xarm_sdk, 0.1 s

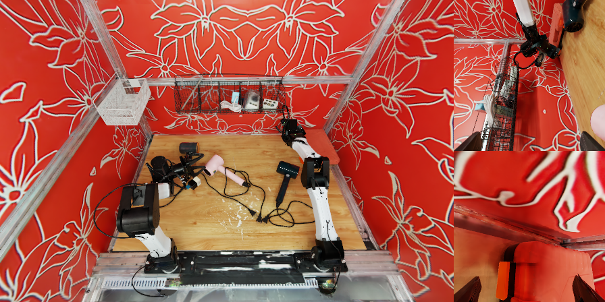R 691 -358 68, 71 -48 -52, 3 -71 70, 80. L 369 185 210, 42 -91 -1, -1 0 -100, 85. Camera -137 68 877, 65 0 -76, -1 -100 -1
right.set_servo_cartesian([691.0, -358.2, 68.0, 126.6, -29.4, 36.1])
right.set_gripper_position(704)
left.set_servo_cartesian([368.6, 185.5, 209.7, -90.5, -0.5, -155.5])
left.set_gripper_position(748)

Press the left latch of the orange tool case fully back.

right.set_servo_cartesian([692.9, -364.6, 56.2, 126.6, -29.4, 36.9])
right.set_gripper_position(705)
left.set_servo_cartesian([368.5, 185.5, 209.7, -90.5, -0.6, -155.5])
